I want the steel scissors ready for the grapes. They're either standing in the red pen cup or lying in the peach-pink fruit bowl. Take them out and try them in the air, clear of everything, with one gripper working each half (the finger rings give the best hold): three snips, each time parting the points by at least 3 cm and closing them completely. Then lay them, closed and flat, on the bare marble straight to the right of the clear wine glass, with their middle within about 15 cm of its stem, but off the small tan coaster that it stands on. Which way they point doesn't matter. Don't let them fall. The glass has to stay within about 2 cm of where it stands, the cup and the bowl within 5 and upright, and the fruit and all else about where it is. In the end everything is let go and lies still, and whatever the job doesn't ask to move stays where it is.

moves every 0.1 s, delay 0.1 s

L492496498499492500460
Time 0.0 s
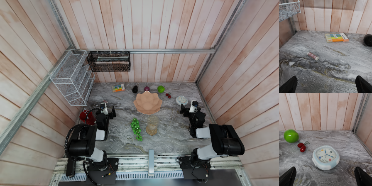C550 R598692377502516599600500498094 L436695374492523597599495509095

L485491495499484499460
L477486493499476499460
L474481493500472499476
L470482494499469498486
L467483493498468498500
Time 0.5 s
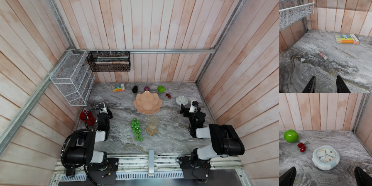C550 R598692377502516599600500498094 L432692372474525593596496528033

L466485490498467498500
L467486488498467498500
L467487486498468499500
L468487485498468499500
L467488484498468499500
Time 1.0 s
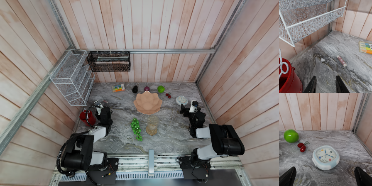C550 R598692377502516599600500498094 L421687371443528578580496560032

L468489484498468499500
L470495484498469499500
L471502483497471500500
L477504483496476500500
L478503484497480501500
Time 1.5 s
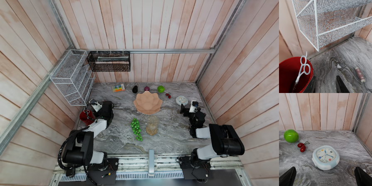C550 R598692377502516599600500498094 L411684369422530555556496582032

L481500486499484501500
L482500488499486501500
L484499490499488502500
L485498492500489502500
L486497492500489502500
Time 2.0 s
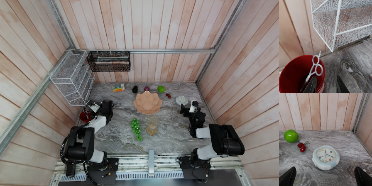C550 R598692377502516599600500498094 L406686365415532542543498590032

L487497493500490502500
L490495495500492502500
L492495496500494502500
L494495496500495502500
L494495497500495502500
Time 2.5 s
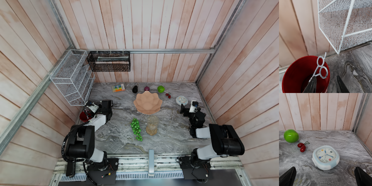C550 R598692377502516599600500498094 L404686364413533537538498592032

L495495497500496502500
L495495498500496503500
L495495498500497502500
L497497498
L498498499
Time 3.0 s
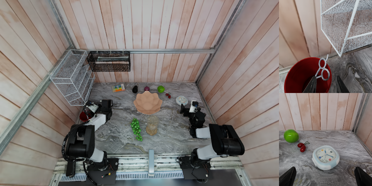C550 R598692377502516599600500498094 L402685364411531534535498593032

hold
hold
hold
L492502503500499500500
L484505505499498499500
L486505505
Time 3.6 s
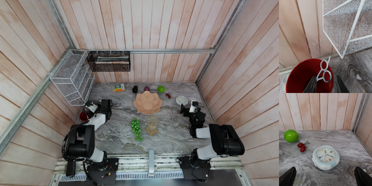C550 R598692377502516599600500498094 L401685363410531532533499594032

L488505508
L491504511500503498500
L489505512500503498500
L494505511500503498500
L496504511501504498500
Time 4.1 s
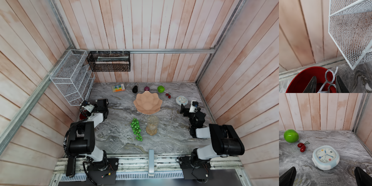C550 R598692377502516599600500498094 L394687363409531527528500596032

L497502511501504498500
L495503510501503498500
L494504510500503498500
L495504511500503498500
L495504510500503498500
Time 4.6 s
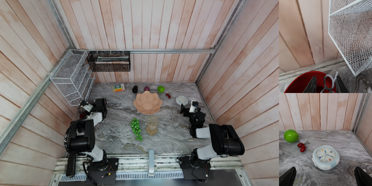C550 R598692377502516599600500498094 L391688365409532526528500596032

L498503509501504498500
L501502508501504499500
L502502508501504499500
L503502507500504499500
L503503506500504499500
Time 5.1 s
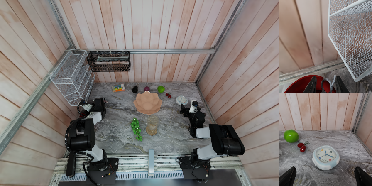C550 R598692377502516599600500498094 L389689366409532526528500596032

L503503506500503499500
L502503504500503499500
L502503503
L502501501
hold
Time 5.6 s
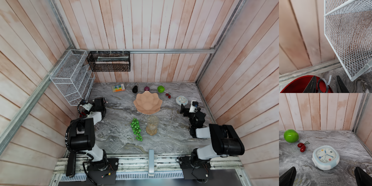C550 R598692377502516599600500498094 L390689367410533529530499595032

L501502499
L501501498
L501501498
L500501498
hold
hold
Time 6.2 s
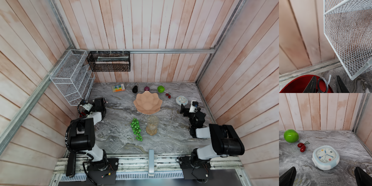C550 R598692377502516599600500498094 L390689367410533529531500595032

hold
hold
L498499499500500500489
L496498499500500500489
L497498500501500500473
L497498499501499500478
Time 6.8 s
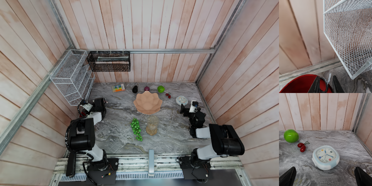C550 R598692377502516599600500498094 L390689367410533529531501595017

L497499499501499499489
L497499499501499499490
L497500499501499499490
L499497494
L501494491
L503493488
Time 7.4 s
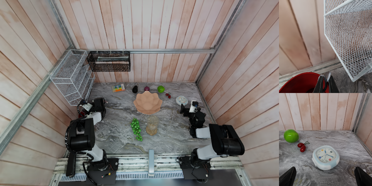C550 R598692377502516599600500498094 L389689367410533529531500595011

L503492488
L503493489
L503494490
L504495490
L504496491
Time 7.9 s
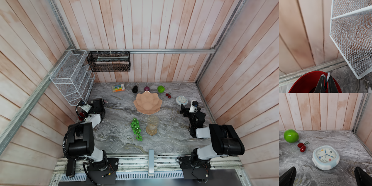C550 R598692377502516599600500498094 L390686363410533529531500595008

L504497493
L503499495
L502501497
L503502498
L504504499500501499495
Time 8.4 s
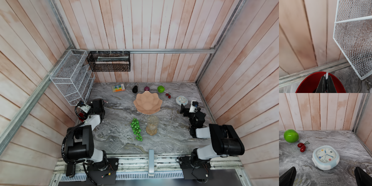C550 R598692377502516599600500498094 L390684361410532528529500596005

L504505500
L503505499
L503505500
L502505500
L502504501
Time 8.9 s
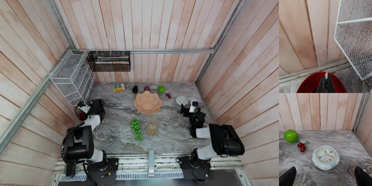C550 R598692377502516599600500498094 L390684360409532528529498596004

L502504501
L502504501
L502504501
L502489500
L501474499
L501460499
L498459500
L496448500503498503497
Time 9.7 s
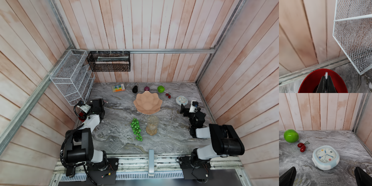C550 R598692377502516599600500498094 L391682360412537529532502595004

L495443498503497504497
L494435498504496504497
L494443497505496504497
L494444496505499501497
L495445494503502499497
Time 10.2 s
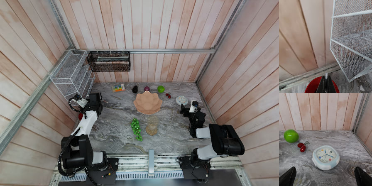C550 R598692377502516599600500498094 L391668361413538531533501594004

L495445495504502498497
L498439496505506494497
L500440495504509491497
R491497501497495505460 L513447498504512487497
R482494502494491509460 L526455501504515486497
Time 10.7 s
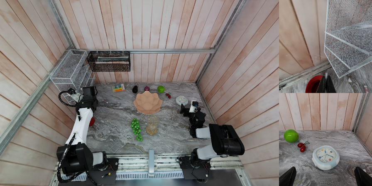C550 R598692377502516599600500498085 L394653363422547540543494590004

R483492502495492509465 L521470499502510491497
R478487504495489511485 L526480500502510490497
R474492504492487513492 L531482503503511488497
R477495503493489511500 L523479503505508492497
R474492503492488512500 L525479507507509491497
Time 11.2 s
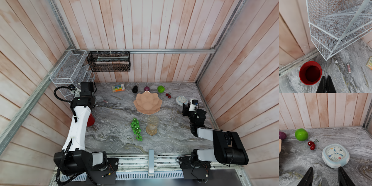C550 R592690377490523597599511507040 L406649364440562551556486582004

R472491502491486514500 L529483508507510489497
R477490502493489511500 L522481508507507492497
R475487502494488512500 L525479510509508490497
R471489501492486514500 L528481512509510488497
R476489501494488511500 L522482511508508492497
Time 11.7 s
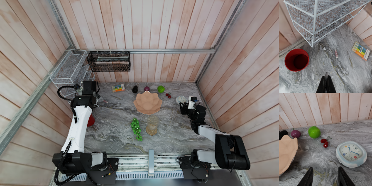C550 R585688378475530592595526517040 L418650366459570558563476573004

R474486502494488512500 L526482513509509490497
R471486501493486514500 L530482515509510488497
R476486501494489511500 L522480514509508491497
R474485501494488512500 L525481515509509490497
R472488500492486514500 L530482517510511488497
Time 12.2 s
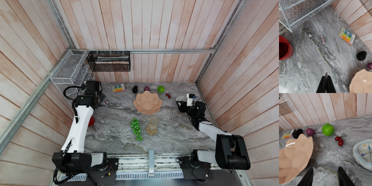C550 R577685379460532586588540526040 L431653368481576563568464564004

R476491500493488512500 L523481516510508491497
R475490501492487512500 L527482519511510490497
R472490500491486514500 L530484521511511488497
R476490500493488511500 L524484520511509491497
R474488500493487512500 L527487521510510489497
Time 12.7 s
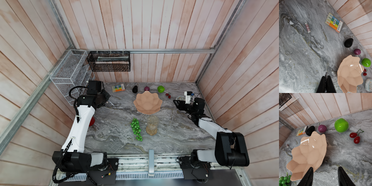C550 R570682380445533577577554533040 L443654370503576565569451554004

R472488499492486514500 L532487522511511487497
R476489500493488511500 L524485521511508490497
R475487500493487512500 L529485522511510489497
R472486499492486514500 L532484523512511487497
R477488500494488511500 L525483521512509490497
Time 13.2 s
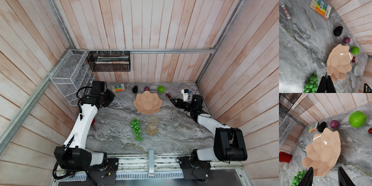C550 R562680380432531566565567536040 L455657372524574563566440545004

R475487499493487512500 L529485522511510488497
R473485499492486513500 L533484524512512486497
R477486500494488511500 L526482522512509489497
R476486499493487512500 L530484522512511487497
R474486498492486514500 L534482523513512485497
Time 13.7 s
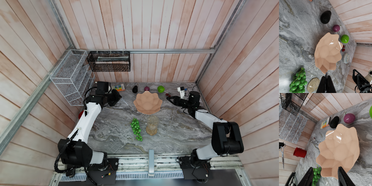C550 R554677381420526554550578537040 L467660375545568558560429536004

R478486500494488511500 L527481521513509488497
R476484500494487512500 L531483522513510487497
R475480500494486514500 L534481523514512485497
R479482500496488512500 L527480522514509488497
R477482500496487512500 L530482522513511486497
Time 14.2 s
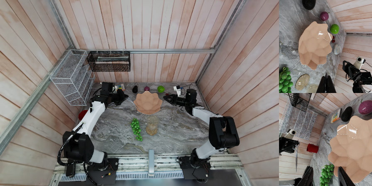C550 R546675381411519541534588532040 L480662378564558551551419528004

R475480500495486514500 L534481522514512484497
R479481501497488511500 L527479520514509487497
R478481500496487512500 L531482520514511485497
R476479499496486513500 L535479521514512483497
R480481500498488511500 L528478520514509486497
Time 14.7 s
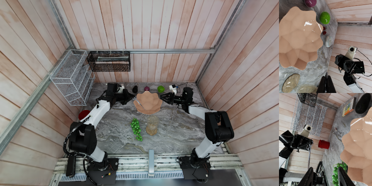C550 R539672382405509528517595527040 L492665382579545542540411521004

R480482500497488511500 L529480518514510486497
R482481499497489511500 L526477517514509486497
R481480501498489511500 L527477518515509485497
R486483499499491508500 L519478516514506489497
R488484499500492507500 L515476515514505490497
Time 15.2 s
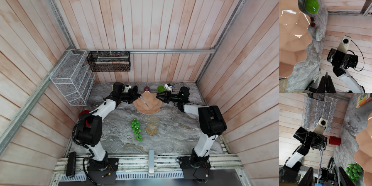C550 R532670382401498516502598520040 L503668385590531531527405517004

R490484499501493506500 L513474514514504490497
R489486500501494506500 L513477514514504491497
R490490499500494505500 L513479514513503492497
R491491499500495505500 L511478514513502493497
R492491500501496504500 L509476514513502493497
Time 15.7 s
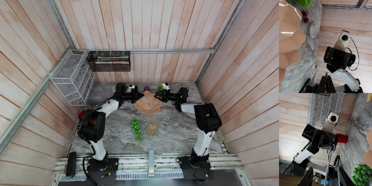C550 R528667382401492510493598517040 L509669386594523525520403515004

R492491500501496504500 L509475514514502493497
R492491500501496504500 L509474515514502493497
R493493501501496503500 L507473515514501493497
R495495501501497502500 L504471514514500494497
R496496501 L502471513514499495497
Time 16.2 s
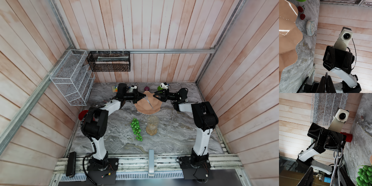C550 R527665382401488506489598515040 L512670386596519521516402515004

R497497500 L501472513514498496497
R497498501 L500473513514498497497
R497499501 L500474513514498497497
R497500501 L500477512512498498497
R498500501 L499485509510498499497
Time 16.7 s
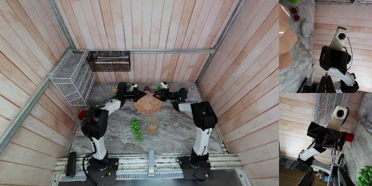C550 R526664382401487505488598516040 L512665388597515522513401509004

L498494506506498500497
L498499504503498500497
L498501503
L499502502
L499503501
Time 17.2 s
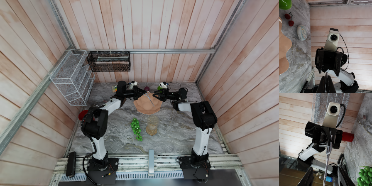C550 R526664382401487504488598516040 L512662389597512523512401502004

L500503500
L500502500
L500502499
L500502499
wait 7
R491503502496499501500
R485505503493499502500
R481505504491498502500
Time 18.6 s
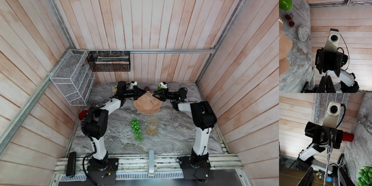C550 R525665382401487504487598515040 L512662389596512524512401502004

R487503504493500502500
R490497505494501502500
R492495505494502503500
R490496505494502503500
R490498504494501502500
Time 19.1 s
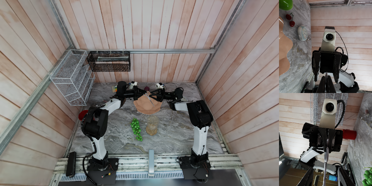C550 R519666382401486502486599507040 L512662389596512524512401502004

R491498504494501502500
R492496504495501502500
R492497504494502502500
R494499504495502502500
R497500504496502501500
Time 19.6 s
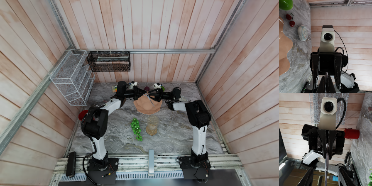C550 R515666382401484501484599502040 L512662389596512524512401502004

R499500504497502501500
R500499504498502501500
R500498504
R500498504
R500499503
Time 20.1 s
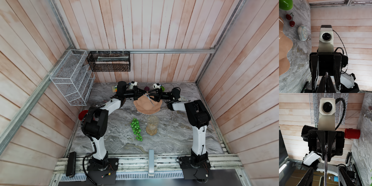C550 R515666383401484502484599500040 L512662389596512524512401502004

hold
hold
hold
hold
hold
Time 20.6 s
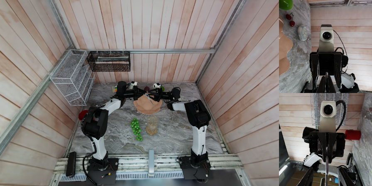C550 R515665384401483503483599499040 L512662389596512524512401503004

R500501499500500500460
R500500499500500500460
R500500499500500500484
hold
hold
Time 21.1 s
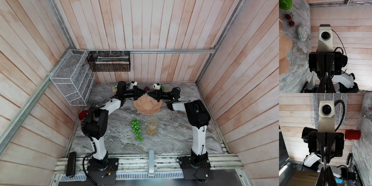C550 R515666384401484503484599498004 L512662389596512524512401502004

hold
L500501500500500501527
L500501500500500501527
L500500500500500500519
hold
L500498501
hold
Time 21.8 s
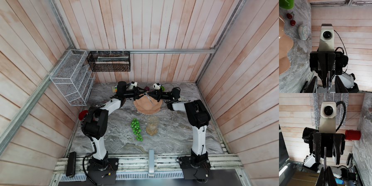C550 R515666384401483504483599498004 L512663389596513524512401504029

R500499498501502500497 L497498497502499500500
R500499498501504500497 L494497493
R500498498501506500497 L493497490503499500500
R500493499502505500497 L495490492504499499500
R501488499503506500497 L495483492506498498500
R501487499504506500497 L495481492507498498500
